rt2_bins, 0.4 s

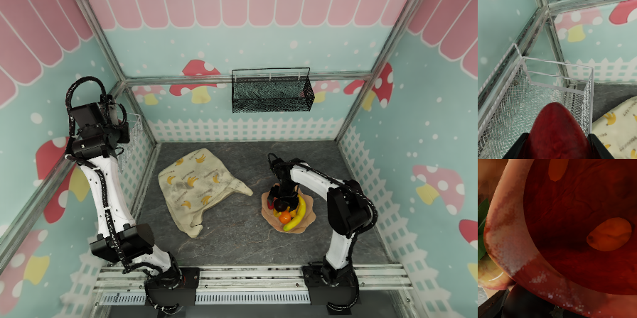R 266 -143 76, -19 7 -98, -42 -91 1, 80. L 403 471 438, 83 30 -47, 19 -95 -26, 50. Camera -128 43 903, 63 0 -77, -1 -100 -1

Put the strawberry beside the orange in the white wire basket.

0 128 129 126 129 129 128 63 155 158 114 128 133 115 133
